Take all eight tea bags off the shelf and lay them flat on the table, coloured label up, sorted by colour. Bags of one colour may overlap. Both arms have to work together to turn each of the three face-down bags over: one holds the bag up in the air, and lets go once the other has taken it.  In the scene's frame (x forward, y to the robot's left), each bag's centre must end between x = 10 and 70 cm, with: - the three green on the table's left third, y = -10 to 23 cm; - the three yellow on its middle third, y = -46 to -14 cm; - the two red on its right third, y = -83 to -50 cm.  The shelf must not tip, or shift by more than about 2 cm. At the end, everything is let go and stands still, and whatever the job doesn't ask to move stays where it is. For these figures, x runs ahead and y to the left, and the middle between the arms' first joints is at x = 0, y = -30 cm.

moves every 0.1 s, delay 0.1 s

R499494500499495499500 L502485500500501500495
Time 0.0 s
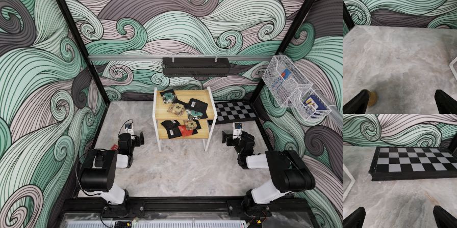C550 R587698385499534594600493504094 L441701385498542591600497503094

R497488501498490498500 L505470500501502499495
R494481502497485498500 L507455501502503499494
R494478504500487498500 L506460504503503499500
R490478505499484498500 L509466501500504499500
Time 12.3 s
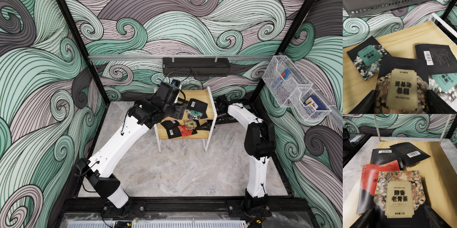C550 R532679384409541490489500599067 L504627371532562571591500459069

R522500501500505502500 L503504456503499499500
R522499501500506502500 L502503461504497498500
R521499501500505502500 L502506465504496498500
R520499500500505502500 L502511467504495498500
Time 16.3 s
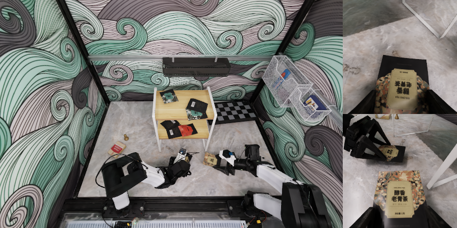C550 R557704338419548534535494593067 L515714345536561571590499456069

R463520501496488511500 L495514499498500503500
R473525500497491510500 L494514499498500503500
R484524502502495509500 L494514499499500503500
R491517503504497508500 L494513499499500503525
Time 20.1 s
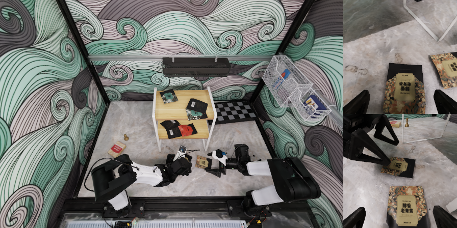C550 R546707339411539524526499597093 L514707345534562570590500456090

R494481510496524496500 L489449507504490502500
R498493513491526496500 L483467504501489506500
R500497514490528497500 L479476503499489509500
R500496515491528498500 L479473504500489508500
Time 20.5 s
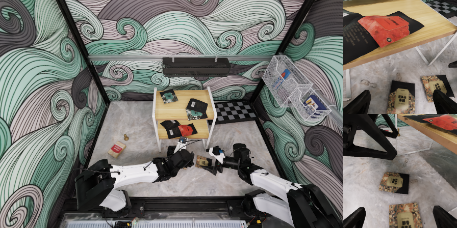C550 R540696340416540537538495592093 L515686349533556576593497462088

R500493517493528499500 L481468505501489506500
R502491519493529499500 L481465504501489505500
R502486522495529500500 L480465504501489506500
R502480524497529501500 L480466504501489506500
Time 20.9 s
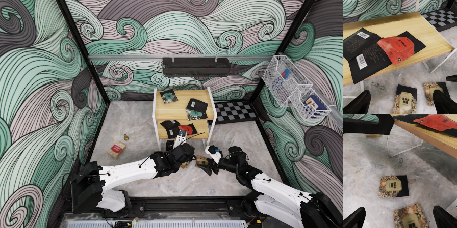C550 R536694340424544548554500584093 L513673350526555580595499469088

R503478524498529502500 L478466504501489506500
R504478523499529502500 L477466503501488505500
R505478522499528503500 L477466502501488505500
R505476522500528503500 L477464501502488505500
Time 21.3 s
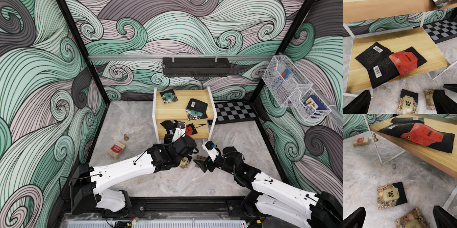C550 R533688342433545559568503573093 L510659352520553582597500476088

R505475521500529503500 L477464500502489505500
R504476520501528502500 L477466500502489506500
R504479520501528502500 L478468502501489506500
R505481521501529502500 L480469504501489506500
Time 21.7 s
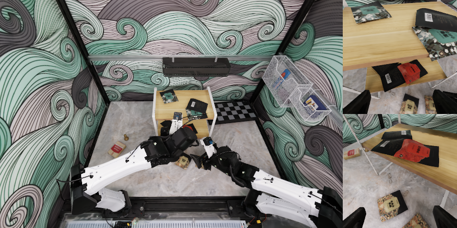C550 R530680345444544570580506560093 L506643353514550586599499484088

R505482521501528502500 L482473507500489507500
R505484522502528502500 L484479517499489507500
R506487524503528502500 L487483526499489507500
R506491524504527501500 L489487531499490506500
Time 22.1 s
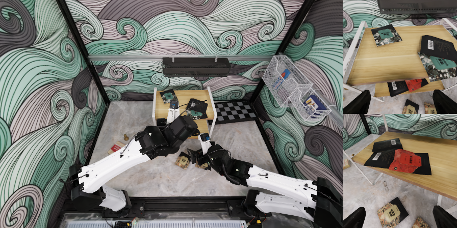C550 R527675348457544579589507544093 L502629356508547588600498492088

R507495525504522501500 L493494536498492506500
R507496526504517501500 L496500539497493506500
R506496527504513502500 L500503542496495506500
R504495526504510502500 L503510543496496505500
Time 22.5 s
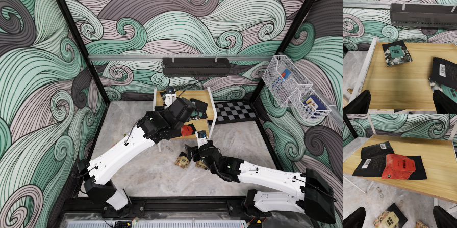C550 R525676352469545584594506532093 L499622368499546589600497503088

R503493526505509503500 L503514543495496504500
R501492523505507504500 L503516540495497504500
R500491519505506503500 L505513530496498503500
R500491516505505503500 L504516524496498503500
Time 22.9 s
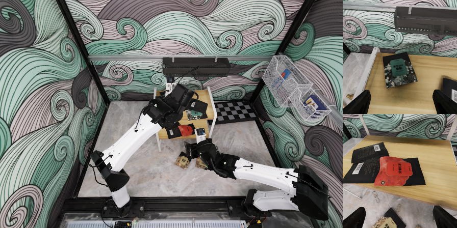C550 R525677357472546585596506528093 L498622382493547588600498509088

R501490514505505503500 L502518520496498503500
R502492514505505503500 L501519521496498503500
R502492514505505502500 L501520520496498503500
R502493513505505502500 L503518517497498502500
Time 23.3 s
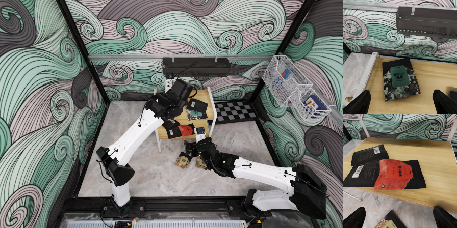C550 R525677358472545585596507528093 L497624388490548587599498512088

R502493513504504501500 L504516515498499502500
R502492513504504502500 L504514514
R502492513504505501500 L504513514498499501500
R502493512504505501500 L504514515498498501500
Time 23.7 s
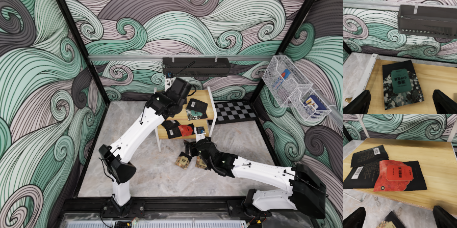C550 R525677359472545585596507528093 L496625391489549587599498513088

R502494512504505501500 L505515515498498502500
R503494511504505501500 L505516511497499502500
R504494511504505501500 L505515508497499502500
R504493511505505501500 L504513506
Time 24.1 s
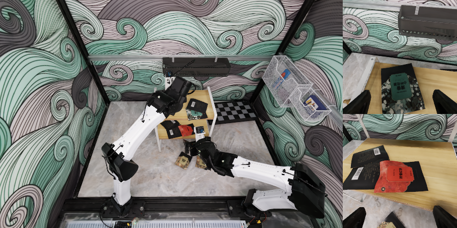C550 R524677359472545585596507528093 L496625394488549586599498515088

R504493511505505501500 L504513505498500502500
R504494509504504501500 L504514505497500502500
R503494507503504501500 L504514505497500502500
R502495504502503501500 L504514504497500502500
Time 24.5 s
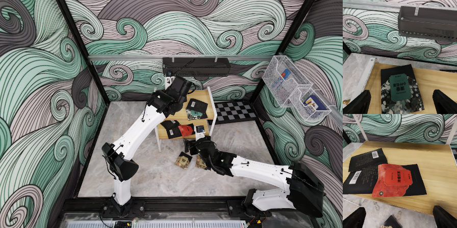C550 R525676361473543586596507526093 L497625394488549587599498515088

R501497502 L503511503
L501506501
R501502500 L500502499
R500502499 L499502499
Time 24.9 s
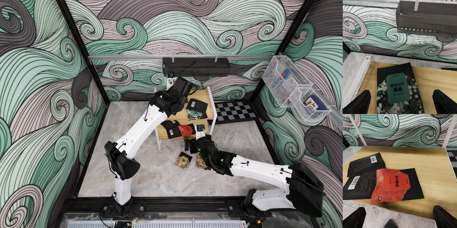C550 R525675362475541588597508524093 L498628395488550586599500515088

R500502499 L499502499
R500502499
R500502499
R500502499
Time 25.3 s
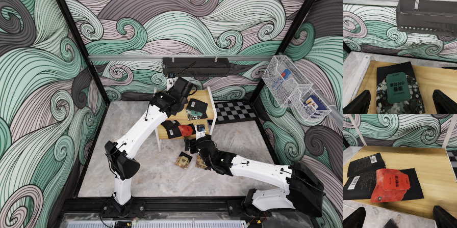C550 R525675362475541588597508524093 L498629395487551585599500515088

R500502499
R500502499 L499498499
R500502499 L499498499
R500502499 L500498499
R500501503500500500500 L497505502
R499501507501502500500 L495512505501499500500
R499506508 L495514505
R498509507 L497505503503499498500
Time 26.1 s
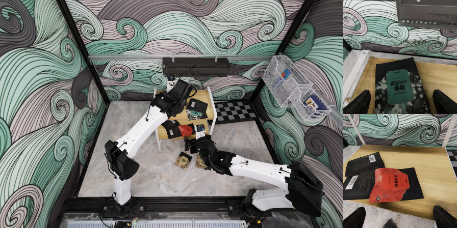C550 R525676363476542588597507523093 L497635396485553584599503515088

R498504509 L499502500503500498500
R498502511 L498508499
R498501514 L498508498500500500495
R497500515 L497508497498500502495
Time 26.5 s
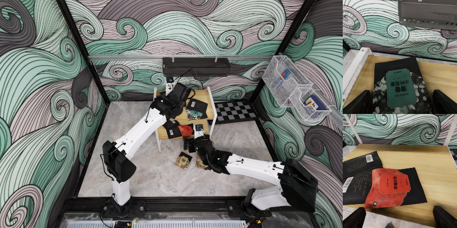C550 R524678365477541589597507522093 L496636396486550585599500516087

R495500516 L498509498497500503492
R493501515 L499508498497500502492
R492501514 L500508498497501502492
R493501513499497500500 L500508498497501502492
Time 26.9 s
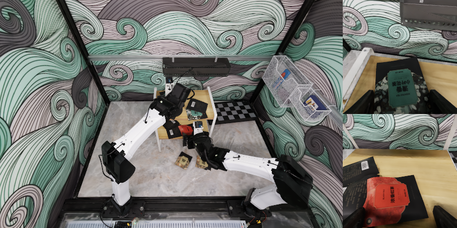C550 R524678370479540589598508520093 L496636396486550586599500517076

R493502512499497499500 L501508498497501502492
R494504511499497499500 L501507498497501501492
R494506509499497498500 L502506498497501501492
R496508507498497498500 L502504499498501500495
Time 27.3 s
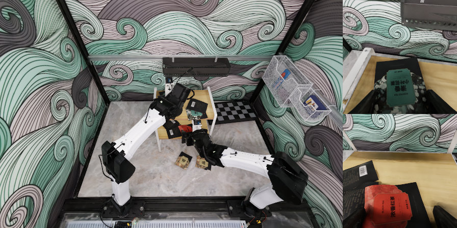C550 R523678374478540589598508520093 L495636396485549586599500517069

R497510503497498498500 L502502500499501500495
R498511501497498499500 L503500501499501500506
R497511499497498499500 L503492501
R497511499497498499500 L503485500
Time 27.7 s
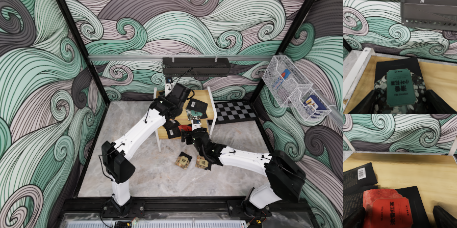C550 R522678376478539589598508520093 L495636396485550585599500517069

R494510497497498499500 L504475496
R492510497497498498500 L503469492
R492510496496498498500 L502471491
R490510496496499498500 L501481494
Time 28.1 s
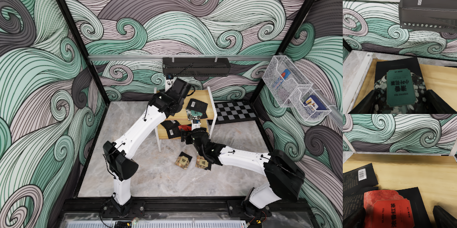C550 R522678377478539590598508520093 L496630395487552584599501515069

R488510493497498498500 L501491497
R488510493497498499500 L501496501502498500500
R491510493497498499500 L502495503503498499500
R494510495497499498500 L503493504504498499500
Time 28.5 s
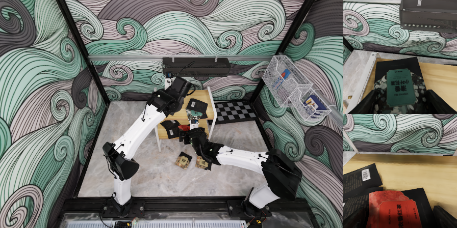C550 R520678376478539589598508520093 L495628393487553584599502515069

R494510495497498498500 L503492504504498498500
R495510495497498498500 L503492503504498499500
R496510495497498498500 L501491503504498499500
R496513495497497496500 L499491502504498499500
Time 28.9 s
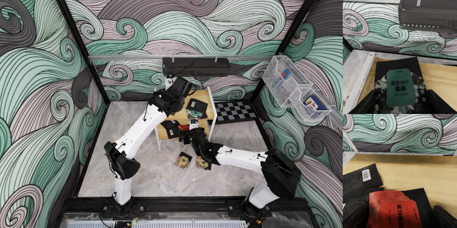C550 R519678376479539590598508520093 L496628393486553584599502515069

R496515495498496494500 L499493502503499499500
R497515495498495492500 L499497501
R497514495499494490500 L500498501
R498513495498495492500
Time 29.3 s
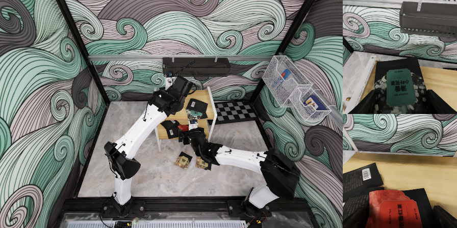C550 R519678376479539590598505520093 L496627394486551585599500516069

R498513495498496494500
R499512495497497496500
R499511495497497497500
R499512495497497497495
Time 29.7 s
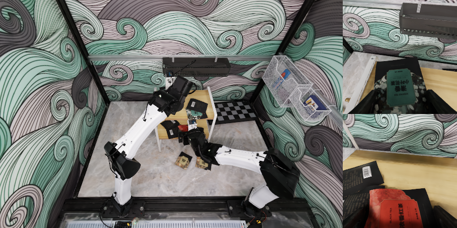C550 R519679376479539590598502522093 L496626394486550585599500516069

R499511495497498497495
R499511496497498497492
R500511496497499497492
R500509497498499498492
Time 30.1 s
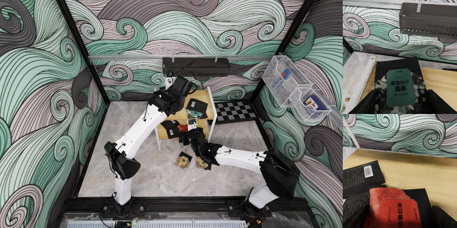C550 R518679376478539589597501523088 L496627394486550585599500516069

R500507498498499499495
R501505498499499499495
R503502499499499500506
R503501500
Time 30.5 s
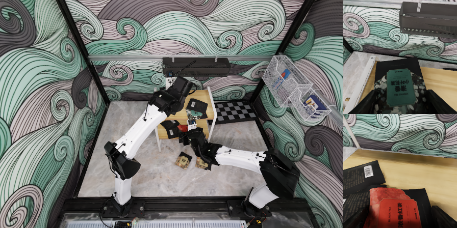C550 R518679376478539589597501523087 L496627394486550585599500516069

R503499499
R503496499
R503496500
R503496500500499500500
R503495499
R503496499
R503496499
R503496500
R504496500
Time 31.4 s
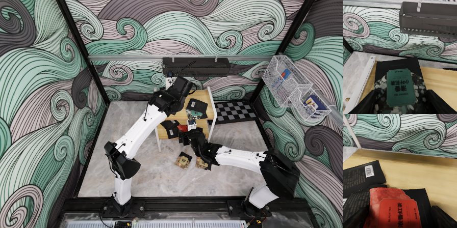C550 R518679376477539589597502524087 L496627394486550585599500516069

R504496501
R504496501
R503496501
R503496501
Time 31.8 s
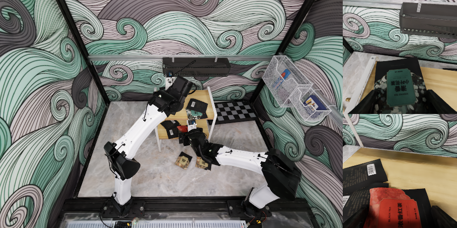C550 R518679375476540588597502526087 L496627394486550585599500516069

R502496501
R502496502
R501496502
R501497502
R501497501
R501497501
R501497501
R501497501
R501497501
R501497501
R501497501
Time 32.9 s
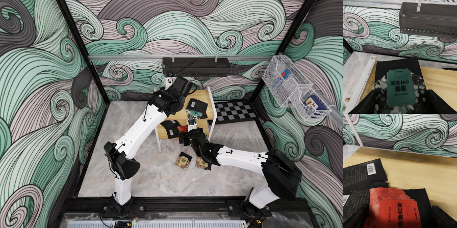C550 R518679375476540588597501526087 L496627394486550585599500516069

R500497501
R500497501
R499497501
R499497501
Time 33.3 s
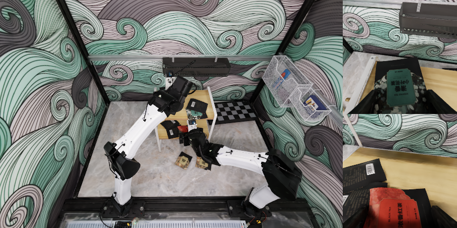C550 R518679375477540588597501525087 L496627394486550585599500516069

R501498495 L487493497500503500500
R502499489 L475486494501506499500
R504501484 L466478492502509498500
R503501482 L459474494504509496500
R501501480 L462479496505511496500
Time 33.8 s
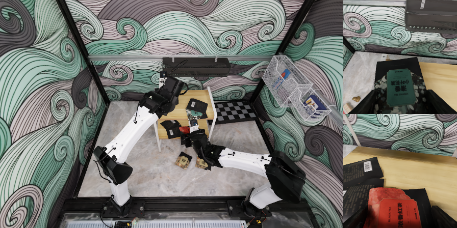C550 R521678372478540589597500524087 L487625391490552585599501512069

R501502480 L465490498503512497500
R500502486 L483497502502510498500
R502497482 L485499503502510497500
R504494477 L481503502502510497500
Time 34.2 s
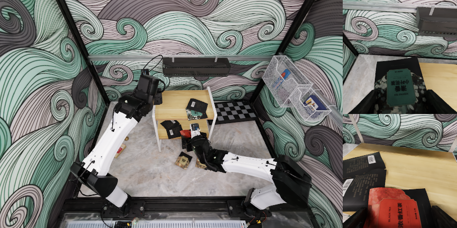C550 R522679367477539589597500525087 L473621388496551586600498506069

R505491470 L471505499502510497500
R504491479 L477497501504508497500
R504490483499502502500 L485501500505509497500
R505490484 L488511500504510498500
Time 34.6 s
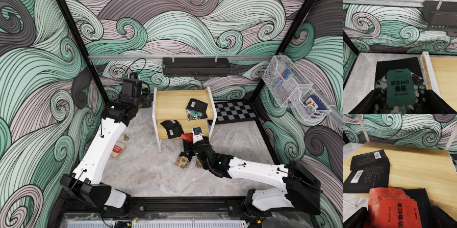C550 R523676360476539589597500526087 L462624386501552585600496501069

R504488481 L484524499502511499500
R513491476500500503500 L486527500503509499506
R522496472 L496528501505508499500
R500500500500500500500 L500500500500500500506
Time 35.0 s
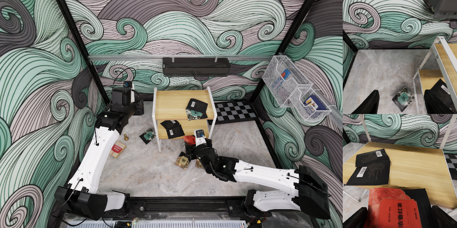C550 R526673353476539589597500526087 L455635383506554584600496496063

R500500500 L500500500500500500506
R493500505 L499491503
R498493499501499503500 L499503502500499500506
R498492500501499504500 L501503503
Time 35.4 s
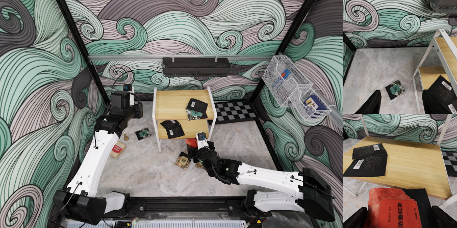C550 R528675352477541588597498526087 L455637382507555584600496494058

R497494501501499503500 L501501504500500499506
R496497501 L500501504
R496497500 L500501504500499499506
R496497500 L501501504
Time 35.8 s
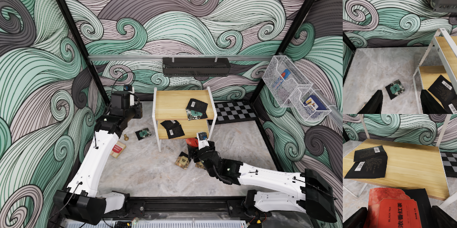C550 R528674351476540589597499526087 L455637382507555583600496494053

R496498500 L501501504500500499506
R497498501 L500501504
R498499500 L501501503500500500506
L501499502
